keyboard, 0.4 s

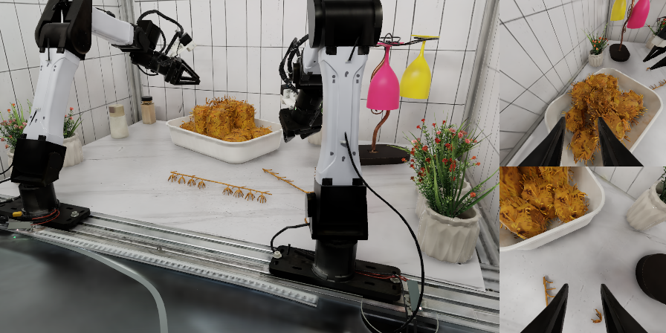R 118 293 946, -13 78 61, 95 -9 31, 43. L -170 177 1171, 86 45 22, 19 12 -97, 42. Camera 385, 0 37 93, 100 1 0

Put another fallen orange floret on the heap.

R> d30 f25 s29 k4 e4
